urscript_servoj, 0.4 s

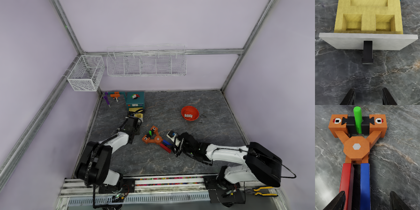R joints 52 80 29 10 0 1, 223 -25 59, 48 59 -65, 78 -63 0, 56. L joints -18 85 38 -6 -12 -16, 347 229 46, 61 2 -79, 3 -100 0, 36. Camera -106 77 873, 63 -2 -78, -3 -100 0
servoj([0.9033, 1.3884, 0.5014, 0.1691, 0.0080, 0.0094]) # right
rq_move(105) # right
servoj([-0.3058, 1.4866, 0.6685, -0.1034, -0.2064, -0.2834]) # left
rq_move(161) # left

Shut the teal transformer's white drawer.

servoj([0.9033, 1.3884, 0.5014, 0.1716, 0.0072, 0.0088]) # right
rq_move(102) # right
servoj([-0.2462, 1.6475, 0.6819, 0.2495, -0.1875, -0.1770]) # left
rq_move(159) # left
